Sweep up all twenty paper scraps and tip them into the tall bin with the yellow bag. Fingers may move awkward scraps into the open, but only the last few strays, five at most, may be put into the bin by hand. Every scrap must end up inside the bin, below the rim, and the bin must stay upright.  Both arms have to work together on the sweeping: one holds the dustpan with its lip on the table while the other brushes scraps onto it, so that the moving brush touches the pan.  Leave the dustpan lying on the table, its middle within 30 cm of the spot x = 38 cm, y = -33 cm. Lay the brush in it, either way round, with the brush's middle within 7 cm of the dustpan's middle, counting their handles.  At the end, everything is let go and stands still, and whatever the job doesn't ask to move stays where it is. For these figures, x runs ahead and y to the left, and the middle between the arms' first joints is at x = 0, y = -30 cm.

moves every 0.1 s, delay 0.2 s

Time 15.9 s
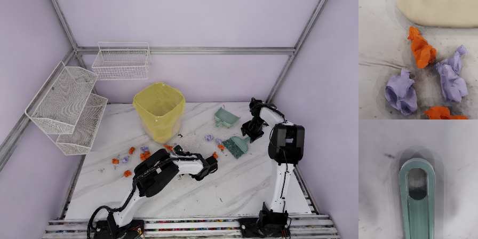C551 R603722395499600501551501414050 L502721364452553570576487563048

L499490504505500502500
L499494502503500502500
L499497501
hold
hold
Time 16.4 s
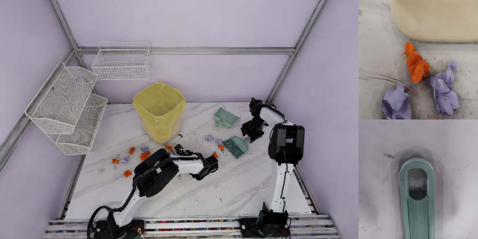C551 R603722395499600501551501414050 L502718365450548572577486562048

hold
hold
L500499500495503506500
L499497501491507513500
L499496502486511517500
L499497503482513518500
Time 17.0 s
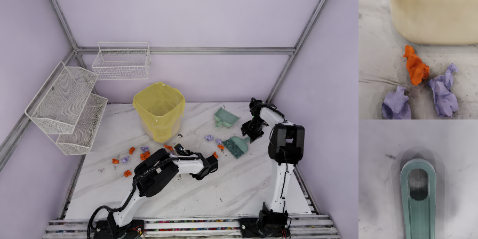C551 R603722395500600502551502414050 L501717366450547573578488562048

L497495503480515518500
L497493504478515516500
L499491503477516514500
L500488503477517512500
L501488502478518511500
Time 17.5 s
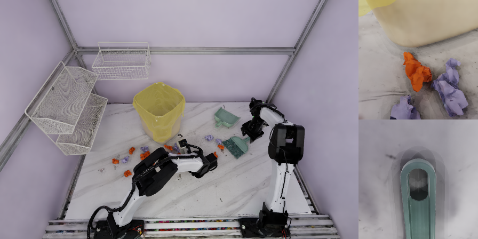C551 R603722395500600502551502414050 L500716367449549571585519549048

L502489502478518511500
L501491502478519511500
L501493502478519511500
L502492502478519510500
L502490502479520509500
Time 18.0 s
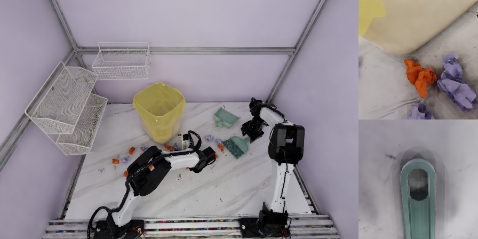C551 R603722395500600502551502414050 L499713369452557567586546524048

L503489502480520508500
L504487503481521507500
L504488503482521507500
L505489503482521507500
L505489503482522506500
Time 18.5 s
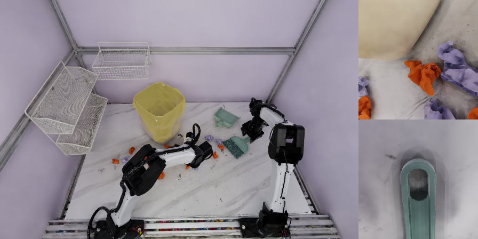C551 R603722395500600502551502414050 L497712370455564561578562492048

L506488504482522506500
L506487504483522505500
L507486504484523504500
L507487503484523504500
L507487504485524504500
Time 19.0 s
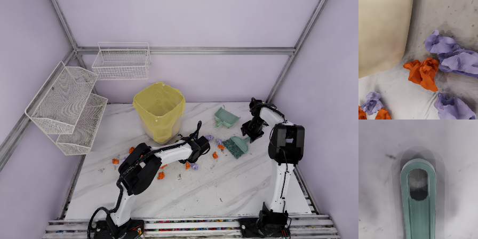C551 R603722395500600502551502414050 L496712371458571556561568460048

L507487504485524504500
L507487505485524503500
L508487505486525502500
L508487505486525502500
L509487504487526501500
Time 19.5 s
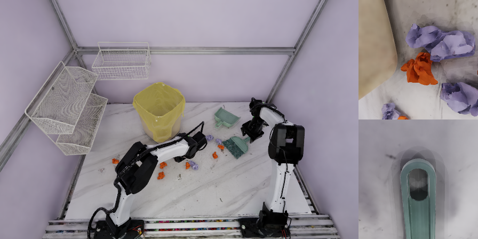C551 R603722395500600502551502414050 L495712372461577550538563432048

L509487505487526501500
L509487505488526501500
L509487505488526500500
L510487505489527500500
L510487505489527499500
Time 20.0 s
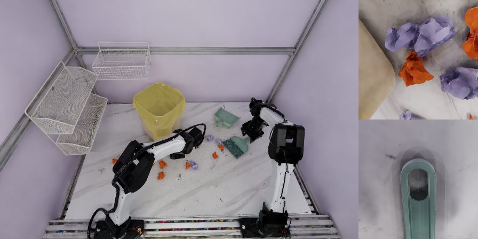C551 R603722395500600502551502414050 L494712372465583544510550414048

L510487505489528499500
L510487506490528499500
L510487506490528499500
L511487505490528498500
L511488506491528498500
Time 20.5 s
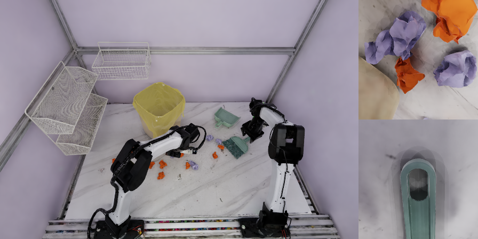C551 R603722395500600502551502414050 L492713373469587539479534408048

L511490505491529498500
L510491505491529498500
L511491505491529497500
L511491506492529497500
L511493506492529497500
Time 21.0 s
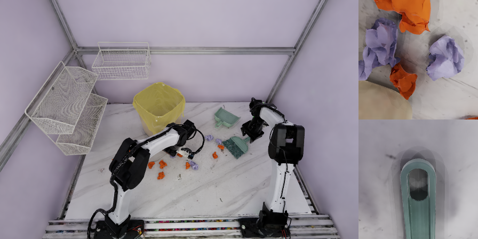C551 R603722395500600502551502414050 L492713374475591534450518415048

L510494505493524496500
L509494506495520495500
L510494505497513494500
L511495503499509493500
L513494503500506492500
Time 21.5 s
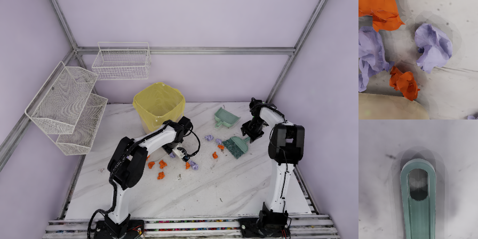C551 R603722395500600502551502414050 L491713376480593530429507430048

L512494503500504492500
L512494502500503492500
L511494503500502492500
L510493503501502493500
L508493504502501494500
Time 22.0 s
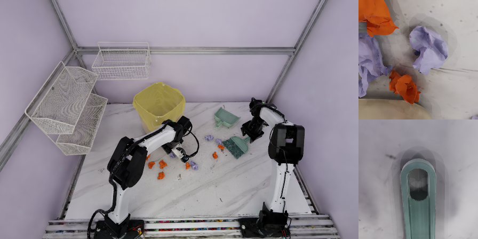C551 R603722395500600502551502414050 L491714375482594529425506434048

L506493504502500496500
L503493503502500497500
L501494502
L500496501
hold
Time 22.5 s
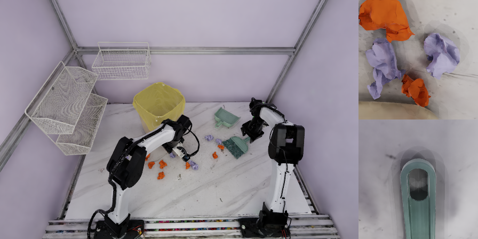C551 R603722395500600502551502414050 L494713376487595529425510435048

hold
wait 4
L499514507501501502495
L498527514502502503495
L497528514502502503500
L493540511499501504500
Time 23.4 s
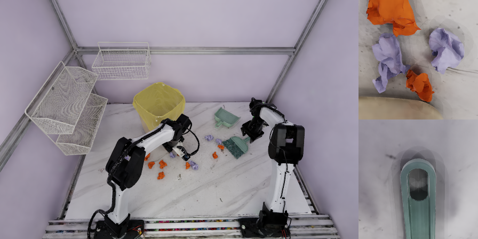C551 R603722395500600502551502414050 L494712377489594531425513435045

L490548506497501505500
L490547503496500505500
L490544500496500505500
L491535498496500504500
L490530497496500504500
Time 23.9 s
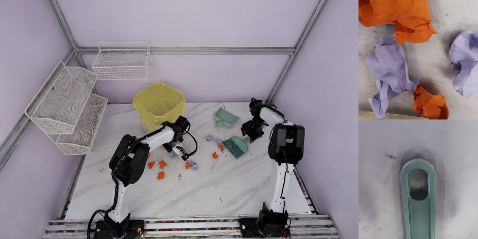C551 R603722395500600502551502414050 L493721382488594533424513436043

L490526496496500504500
L490525495496499504500
L492524493496499504460
L493524492496499504460
L494524491495499504479
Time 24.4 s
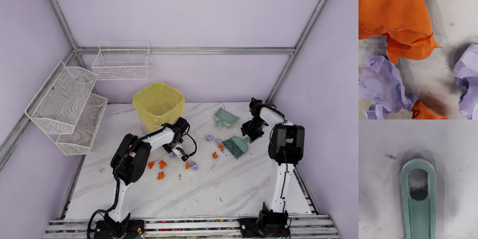C551 R603722395500600502551502414050 L493723383489593534424514436032

L494524488495499505495
L494513479491496504495
L494502469487493504495
L495490463484490501495
L501478462484488497495
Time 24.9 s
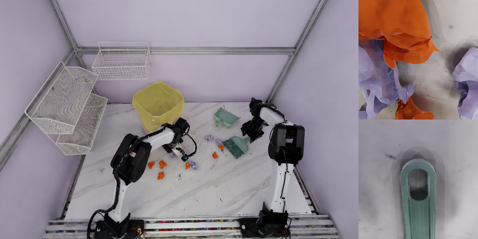C551 R603722395500600502551502414050 L493724382488594533425513435006

L506473461486487494495
L509470461487485492495
L511475461488485492495
L512480461487484491495
R500509503 L513486462487484491495
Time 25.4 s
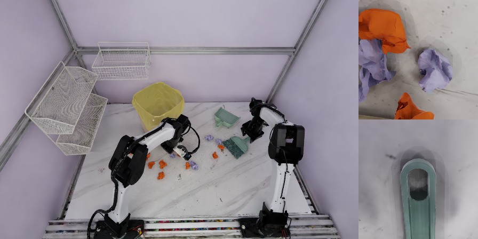C551 R603722395500600502551502414050 L494714373489598519435508424006

R500519506502499500500 L515488464488483490495
R499524503501499500500 L516491465489483490495
R499527498498499500500 L517493465489483489495
R499520499 L517498467489483488495
R499516500 L516505468489483487495
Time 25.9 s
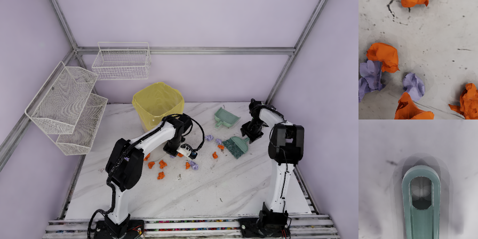C551 R603724395500600503551503414050 L499708364499600509451507413006

R499516499 L514514471489484486495
R499516498 L515519476490485485495
R499516497497499500460 L511527483492486484495
R499516496497499500460 L506534489493487484495
R499514496497499500469 L500537493494488487495
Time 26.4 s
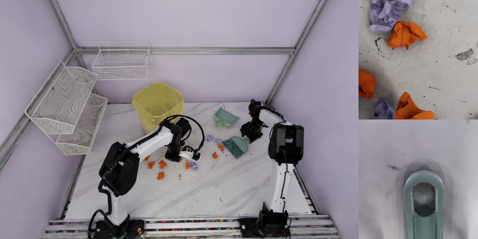C551 R603725396500600504551504414050 L502709355511599501468504405006

R500512496497500500479 L495536499495490490495
R500501495497500500480 L498529499496493493495
R500489495497500500480 L500525495496496496495
R499477496500495498490 L502520492496498497495
R498465496504490496490 L501518490495499499495
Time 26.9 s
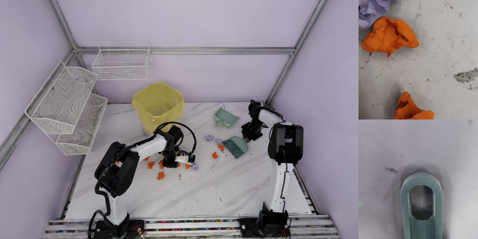C551 R603726396500600504551504414021 L500721352523597498482502402006

R494452493507487496490 L500515489494500500539
R488440491511486495490 L500513489494500500539
R483429492515486496490 L499513488494500500526
R479429492518486496490 L498512488494500500500
R477435489518487497490 L498511487493500501500
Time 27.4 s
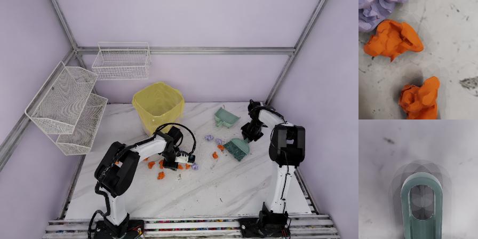C551 R602723392502600503559501420021 L501723353525597499483503402043

R475442487517487497490 L497509487493500501500
R482454495515491498490 L497509487493500501500
R476452491518490499490 L492493486492500501500
R468448483521488499490 L488476485492500502500
R463447476522486499490 L491470486492496500500
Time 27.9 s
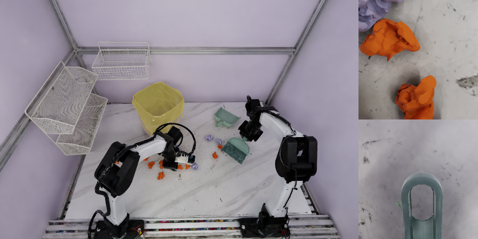C551 R592706385504598517574509433021 L500723352524597498483502402044

R462445481524486500490 L497470486494493497500
R467451486524488501490 L501478484493491496500
R480463495518493501490 L501490485492492498500
R479466493518494502490 L504491480492491498500
R475465491519494503490 L507489476492489497500
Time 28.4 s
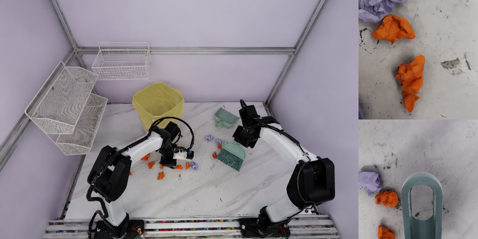C551 R578695372501594533585517450021 L498712350526597497488500401044

R469463483521493503490 L509484471492487495500
R475463491520495504490 L508490473492490496500
R475463493520497506490 L507493468489490497500
R474466491520497507490 L507494466487489498500
R468467485521496507490 L509491461486487497500
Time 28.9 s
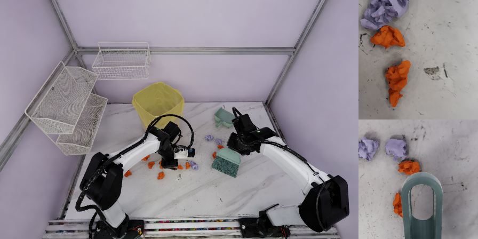C551 R568691364496590543591521464021 L501705346531595498501498400044

R474466491519497508490 L507493468488490498500
R475466493520499509490 L507489470487489497500
R473467492520499510490 L508486472485488497500
R467468486521497511490 L511480471484487497500
R463466485521496513490 L515468476484487495496
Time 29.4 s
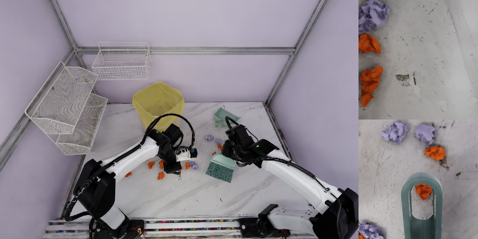C551 R558689355490584553593526476021 L503700338535594494513489401044

R464465486522498515490 L518461483484486494500
R466466489521499515490 L516462486484487494500
R466468489520499517490 L515464490482488494500
R465467489520499518490 L516467493480488495500
R465468488519499519490 L516471497480489496500
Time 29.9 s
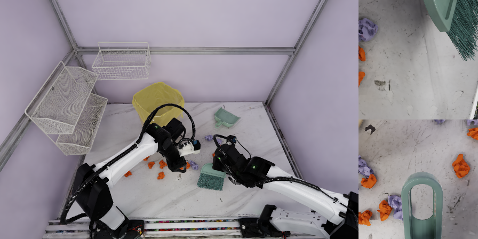C551 R545688344479575563594532493021 L509685334543590490527477407040

R467468490517499519490 L518478502481490496500
R472469494514500520490 L516484505483490497500
R476469497512501519490 L515488506485491497500
R479470499511501518490 L514491505487493497500
R481470499510501517490 L512494504488495497500
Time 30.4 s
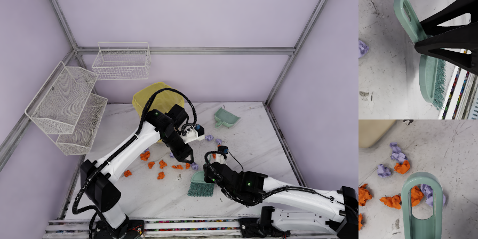C551 R533689336468565569592538507021 L515671337552584486536463414040

R486474501508501515490 L512499503489495497500
R490476501507501514490 L512503503489496498500
R493478502506501513490 L513505502490496498500
R493477501506500512490 L514505504491496498500
R492475501506500512490 L514506504491497498500
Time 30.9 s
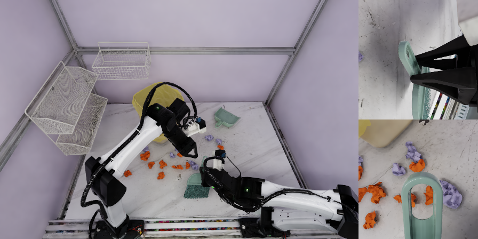C551 R530690334463560571590542512021 L518667340556581484541456420040

R492474501506500512490 L515504505492497497500
R492473501506500512490 L514505504493498497500
R493473503506500512490 L512506502494498498500
R493471503506501512490 L510505502495499498500
R493470504506501512490 L510506502496500498500
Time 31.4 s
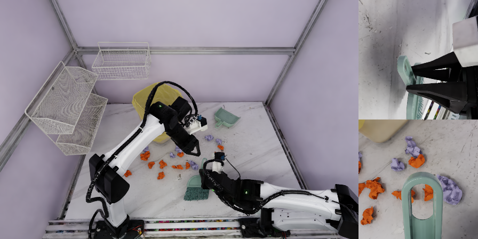C551 R529692333462559571590542513021 L521666341558580482544452424040

R494470504506501512490 L509506502496501498500
R494470504505501512490 L509506501496501499500
R495474503505501510490 L508506501497501499500
R496483502503501507490 L505503500
R496490502502500504490
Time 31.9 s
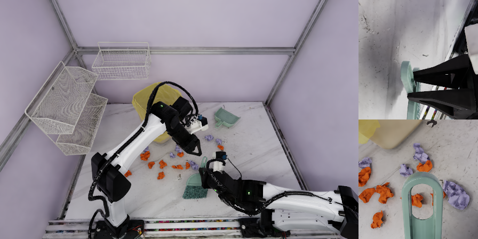C551 R529688333459555573587547515021 L522667341558579481544449426040

R497494501
R498496501
R499497500
R500498500
hold
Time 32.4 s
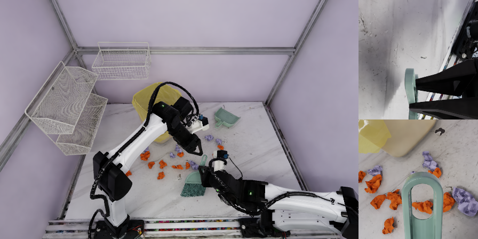C551 R528685334457551574585550515021 L523668342559578480544448427040

hold
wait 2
L509512502500498499500
L519523504500497498500
L519522503500497498500
L519520500501498498500
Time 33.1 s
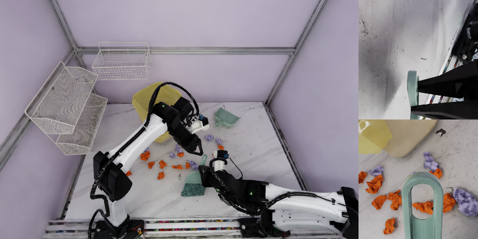C551 R528685334456551574585550516021 L523668342559578480544448427040

L519521498
L515523496501500500500
L511519495
L507510499502500500500
L504511499
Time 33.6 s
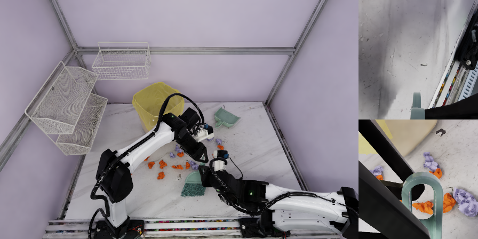C551 R528685334456551574585550516021 L531680339560577478544445429040

L502507500
L500506500
L499504501501499502460
L499504501501499502460
L498504501501499502484
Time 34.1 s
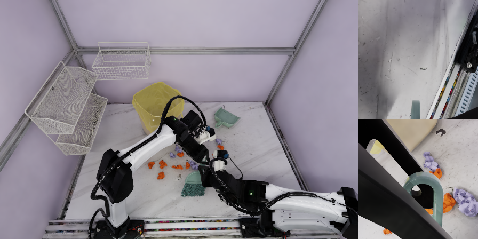C551 R528685334456551574585550516021 L532682339560577478544445429029

L499504500500499501494
L499504500500499501494
L499504500500499501494
R499499500500500500520 L499500500
R498498500500500500520 L498497500
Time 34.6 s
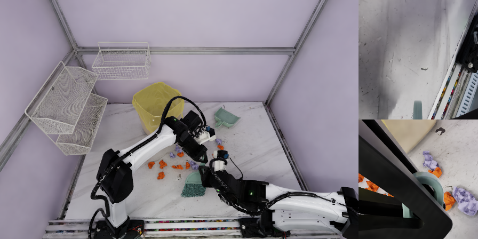C551 R528685333456551574585550516021 L532682339560577478543445428007

R506498496500502498521 L498497501
R515503492499504495505 L498496500
R524499482498504494506 L499495499
R531492475499506495500 L499495499
R531489476500506496500 L499495499
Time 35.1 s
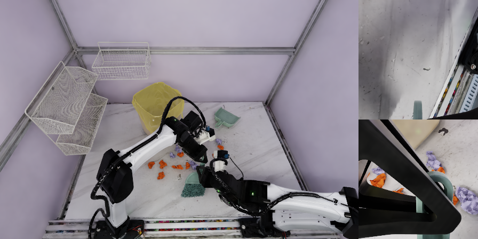C551 R528683332456551574585550516044 L532683339559578479546446429008

R525493484500507494500 L494489502503498499494
R520498493500508492500 L490483505506494498494
R516502503499509491500 L478475506509490497494
R515503510500510492500 L468468505512487497494
R515506511500509493500 L474473506510490497494
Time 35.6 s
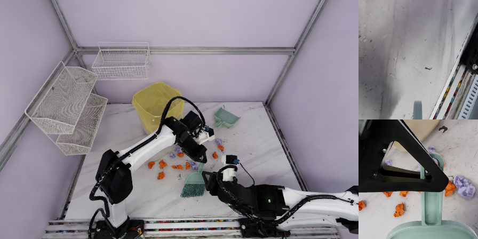C551 R532675323455551573585551516047 L531682339559579481548448430008

R516510517500509491500 L471477511511489498494
R516512523500509490500 L468484512511489499494
R515513527500509489500 L460486512511487500494
R513514530499509489500 L457480514514487499494
R510514531499508490500 L458478516515488498494
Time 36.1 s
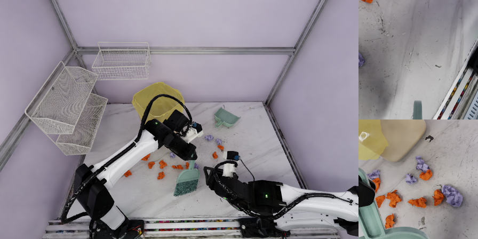C551 R535675328465554577588547508047 L518674339561579498557455431008

R509513533498508491500 L458481517515489499494
R509514534498508491500 L458485519516490500494
R509514535498508492500 L458487521516490500494
R509516536498509492500 L458488521517491501494
R510517536497509492500 L459487524518491501493
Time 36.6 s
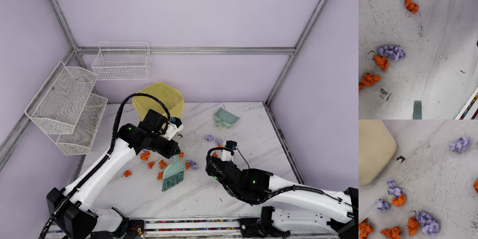C551 R540678342482557580593537495047 L501667343559578520568464436008

R510516537497509492500 L460487526519491502494
R511516537497510493500 L460488527519491502494
R508513524498506495500 L473490521515495502494
R508514524497506494500 L473490523515495503494
R510516527497508494500 L471490526516494503494
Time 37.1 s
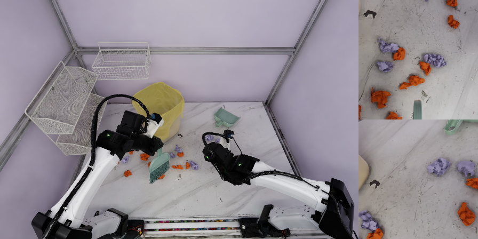C551 R543682357498560580594529481047 L484665350553575540578475443008

R512518534496510493500 L463490529518491504494
R514521535496511493500 L461489530519490505493
R514520535496510493500 L461488532520491505494
R513516528497509494500 L469488529518493505494
R514517528496509493500 L468489531517493506493
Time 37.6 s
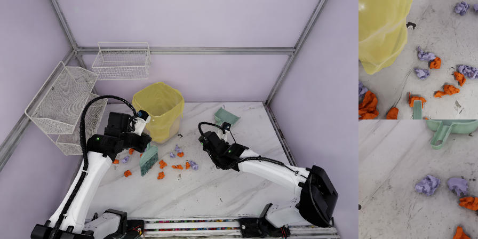C551 R546687370510562578593523470047 L471665357545571554585485450008

R515518529496510492500 L467489532518492507494
R515517525496509493500 L470489529517493506494
R518521525495510492500 L468490531517492507494
R521522526494510491500 L467489534518491508494
R520519522495510491500 L470488531517492508494
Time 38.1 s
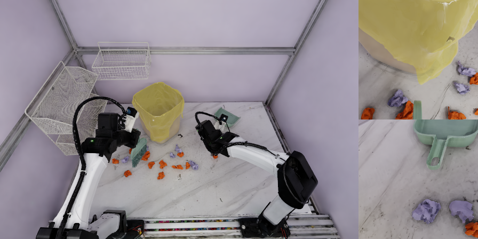C551 R547690383519563575590519461047 L458666365534567567591495459008

R522523523494511490505 L468491534516491509493
R523524523493511489505 L465493537516489510493
R521522520494510491500 L469494533515490509494
R524524519493511491500 L469495532514490509493
R524524516493510491500 L471493531515490509494
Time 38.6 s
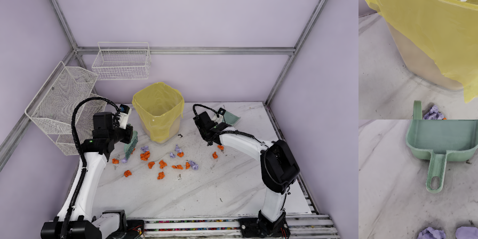C551 R549695396528564571587515453051 L448668373521561577595506470008

R522522516494510491500 L472492530514490509494
R522524511494510492500 L475494526512491509494
R521523507494509492500 L479492523511492508494
R520521505494509493500 L481491520511492507494
R520520503494509493500 L483492517510493507494
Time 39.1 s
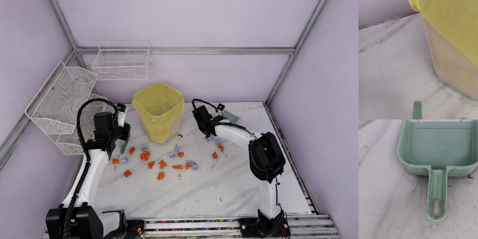C551 R552699406536565567584510446051 L440671381508557582597515480008

R519518500495508493500 L485491514509494506494
R518518498495507493500 L489491512508496505493
R518518498495507493500 L493492511507497505494
R517518499495507494500 L495495510506497505494
R517519500496507494500 L496497509505497505494
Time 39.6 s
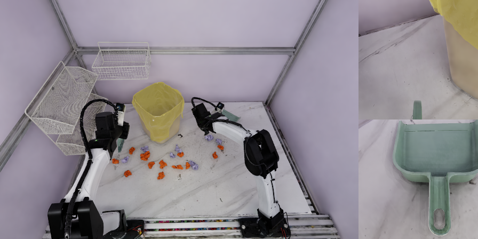C551 R553702410539566564581508443051 L437672383501555584597519486008

R517518497496507494500 L497496508505498504493
R517516495496506494500 L497493508506499504494
R516514493496506494500 L496491508506499503494
R516513493496505494500 L496490508506499503494
R516513493496505494500 L497490508506499503494
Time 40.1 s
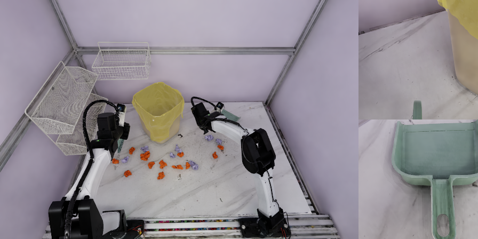C551 R554704412541566563580507441051 L437674384498555583597521488008

R516514493496505494500 L497490508506499503493
R514512493496504495500 L497491507506500502493
R510509494497503497500 L498493506504500502493
R505505496498502498500 L499496504
R502504497 L499498502
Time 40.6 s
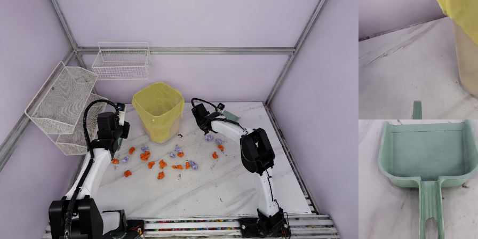C551 R557706411545566560578503438051 L436672385497552585597524489008

R500503498 L499498501
R499502499
hold
hold
hold
